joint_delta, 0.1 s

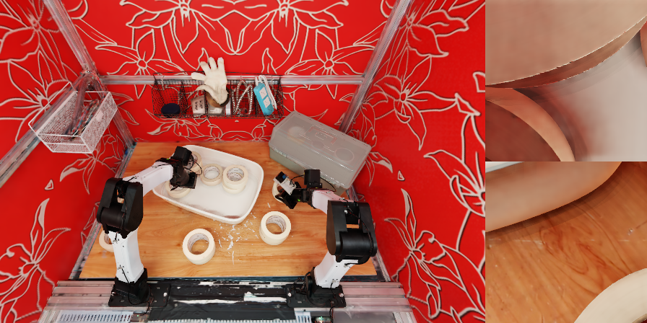R joints -2 97 49 -9 -38 -45, 375 -213 58, 45 60 -66, 80 -60 1, 24. L joints -14 116 83 -37 -3 -7, 441 201 43, 34 -3 -94, -11 -99 -1, 50. Camera -133 -54 880, 65 0 -76, 0 -100 0

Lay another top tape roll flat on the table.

R507519480521509503488 L505508471548505503501
